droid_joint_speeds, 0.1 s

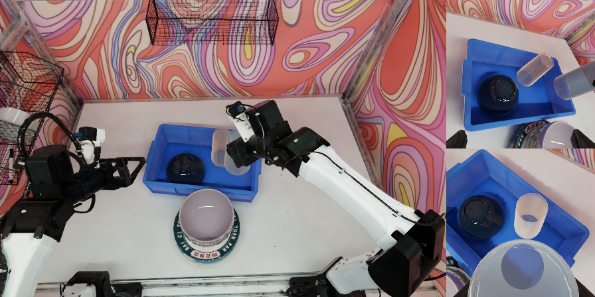R joints 35 85 79 -42 1 -1, 339 -78 243, 56 37 -74, 56 -83 1, 71. L joints -2 50 50 -34 30 -16, 277 210 268, 71 -53 -47, -28 -82 50, 90. Camera -80 -19 848, 56 -2 -83, -3 -100 0

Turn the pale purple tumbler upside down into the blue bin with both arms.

[0.01, -0.01, 0.00, 0.00, 0.02, -0.01, 0.67, 0.00, 0.00, 0.00, -0.01, 0.01, 0.00, 0.00]
